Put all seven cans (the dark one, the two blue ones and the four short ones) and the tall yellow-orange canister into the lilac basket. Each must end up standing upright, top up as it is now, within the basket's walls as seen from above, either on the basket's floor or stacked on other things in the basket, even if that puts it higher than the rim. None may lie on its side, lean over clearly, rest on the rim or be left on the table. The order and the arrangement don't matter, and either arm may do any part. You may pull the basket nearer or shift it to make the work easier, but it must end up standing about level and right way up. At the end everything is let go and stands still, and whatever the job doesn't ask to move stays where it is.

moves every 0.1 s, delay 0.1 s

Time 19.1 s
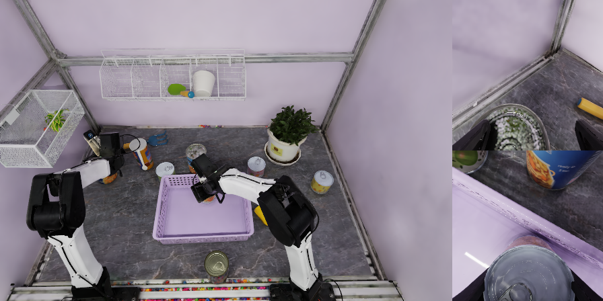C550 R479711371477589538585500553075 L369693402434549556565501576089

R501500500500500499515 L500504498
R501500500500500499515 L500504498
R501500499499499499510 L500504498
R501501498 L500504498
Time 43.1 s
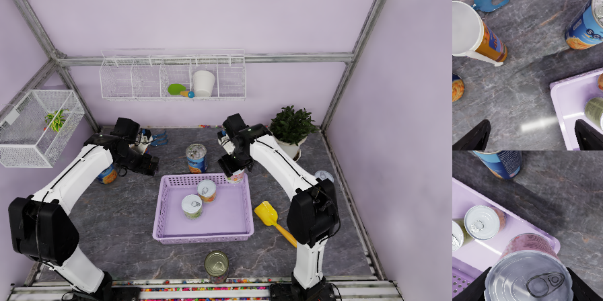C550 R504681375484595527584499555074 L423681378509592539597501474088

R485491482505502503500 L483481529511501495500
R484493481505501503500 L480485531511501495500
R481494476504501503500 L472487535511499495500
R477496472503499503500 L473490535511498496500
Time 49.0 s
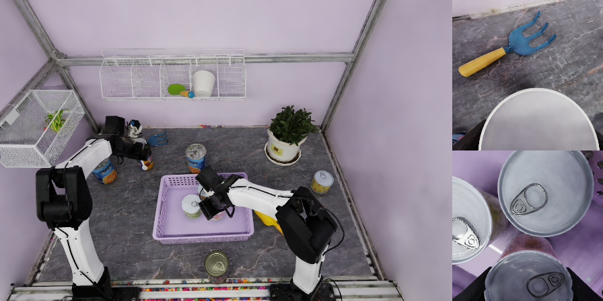C550 R488710353482595527582499557074 L407698409512583554598500478088

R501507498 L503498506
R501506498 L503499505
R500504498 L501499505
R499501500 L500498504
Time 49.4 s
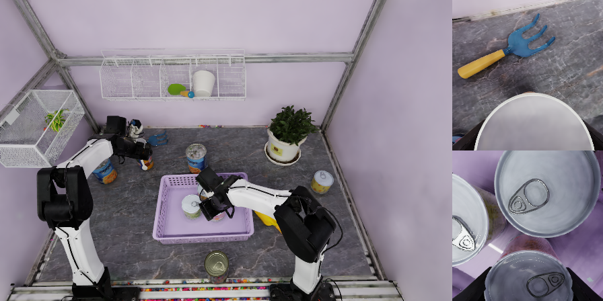C550 R488711352483595526582499557074 L408698410512583555598500478088

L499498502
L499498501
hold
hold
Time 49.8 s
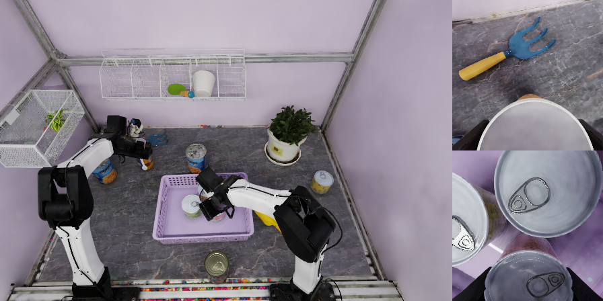C550 R488711352483595526582499557074 L408697411512582556598500479088

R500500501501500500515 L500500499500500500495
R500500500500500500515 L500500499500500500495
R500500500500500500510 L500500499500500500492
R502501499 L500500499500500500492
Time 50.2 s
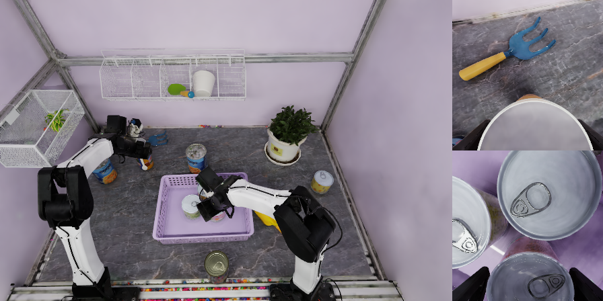C550 R488711353482595527582499557088 L408697411512582556598500479082

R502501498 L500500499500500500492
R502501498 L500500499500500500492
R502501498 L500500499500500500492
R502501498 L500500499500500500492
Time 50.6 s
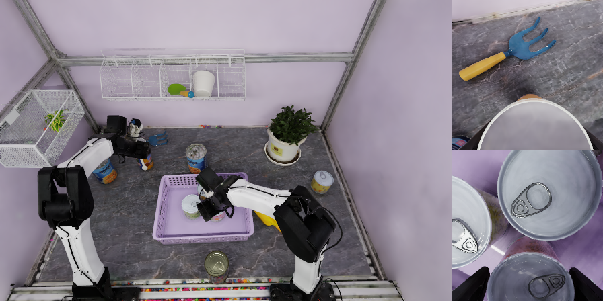C550 R488711353482595527582500557088 L408697411512582556598500479071

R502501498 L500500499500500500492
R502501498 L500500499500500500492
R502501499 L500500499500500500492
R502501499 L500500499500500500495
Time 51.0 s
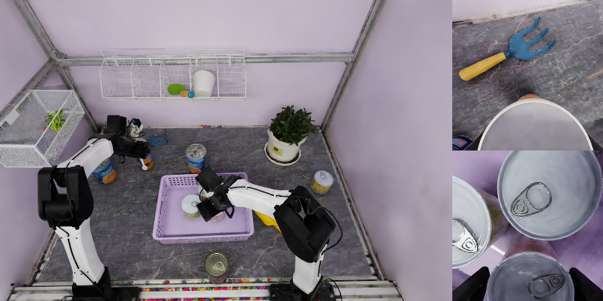C550 R488711353482595527582499557088 L408697411512582556598500479066

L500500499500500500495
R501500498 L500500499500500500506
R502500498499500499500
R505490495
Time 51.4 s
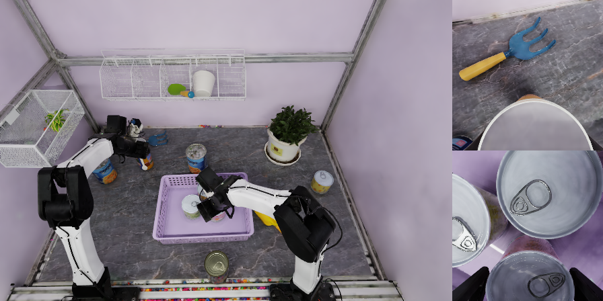C550 R488711352482595526582499557088 L408697411512582556598500479066

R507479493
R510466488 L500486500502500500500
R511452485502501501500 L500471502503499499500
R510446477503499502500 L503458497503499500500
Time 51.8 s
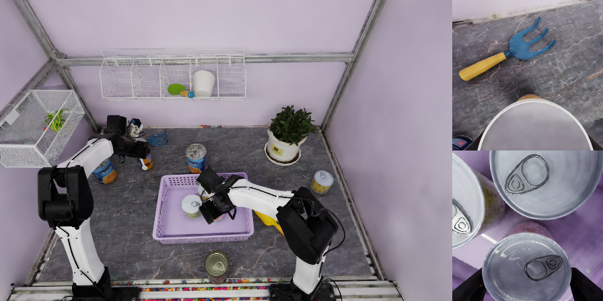C550 R492708348486596523582499557088 L408697411512582556598500479066

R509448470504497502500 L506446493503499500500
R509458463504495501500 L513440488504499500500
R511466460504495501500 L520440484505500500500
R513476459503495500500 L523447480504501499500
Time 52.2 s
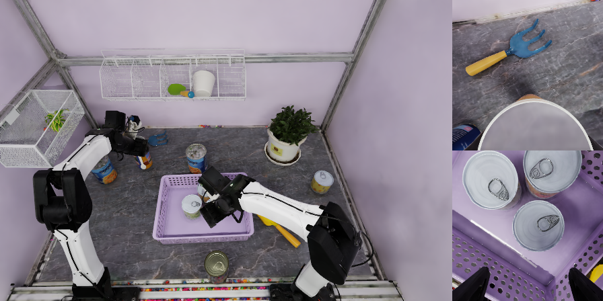C550 R493693338480595526578499562088 L410688407511583555598501480066

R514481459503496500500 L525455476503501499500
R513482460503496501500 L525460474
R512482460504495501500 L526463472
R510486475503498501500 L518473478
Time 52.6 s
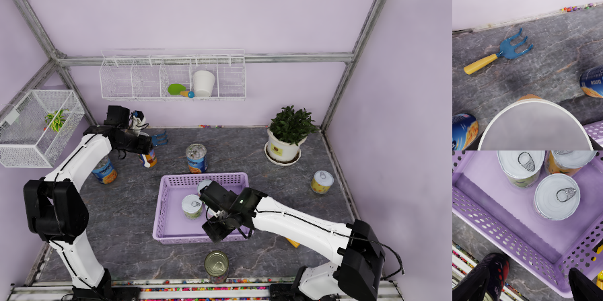C550 R495689326478594525574499568088 L418678401512582556597500478066

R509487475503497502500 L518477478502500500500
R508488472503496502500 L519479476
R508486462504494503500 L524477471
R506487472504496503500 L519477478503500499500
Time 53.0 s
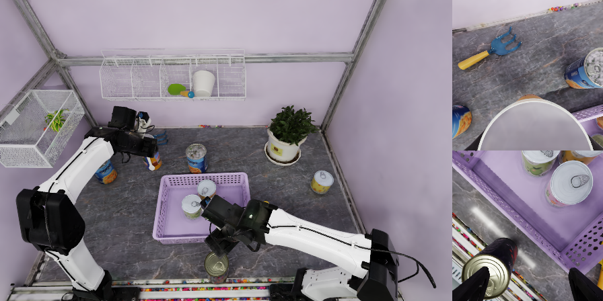C550 R497685315475593525569499573088 L426674394513582555597501476066

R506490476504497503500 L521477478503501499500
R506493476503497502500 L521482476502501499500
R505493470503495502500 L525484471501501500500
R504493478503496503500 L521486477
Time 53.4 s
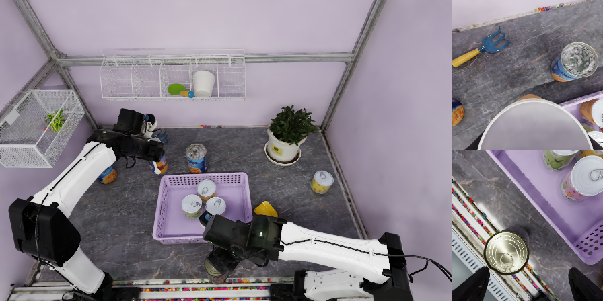C550 R497683305470592524562499578088 L434670386515582555596500474066

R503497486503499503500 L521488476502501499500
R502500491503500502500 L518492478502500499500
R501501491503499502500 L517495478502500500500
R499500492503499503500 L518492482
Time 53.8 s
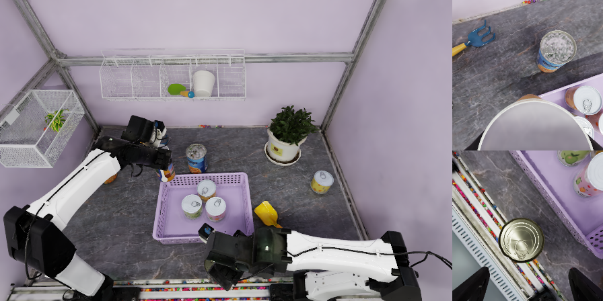C550 R498683298468592523558499582088 L442670378517583553595500470066

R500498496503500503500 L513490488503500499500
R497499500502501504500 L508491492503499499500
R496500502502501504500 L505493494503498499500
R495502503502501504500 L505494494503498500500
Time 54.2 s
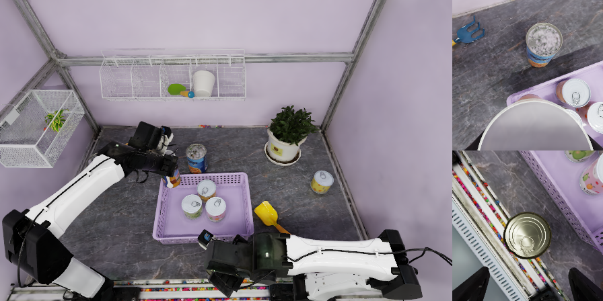C550 R498684296469592523556499583088 L447671373518584552595500468066

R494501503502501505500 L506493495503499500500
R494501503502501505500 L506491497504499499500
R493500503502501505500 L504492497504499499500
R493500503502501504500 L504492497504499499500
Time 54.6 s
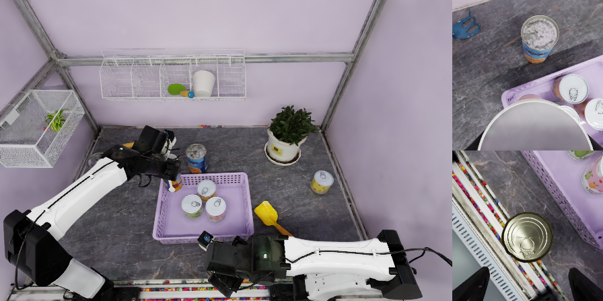C550 R498687296469592523556499583088 L449673370517585551595500468066

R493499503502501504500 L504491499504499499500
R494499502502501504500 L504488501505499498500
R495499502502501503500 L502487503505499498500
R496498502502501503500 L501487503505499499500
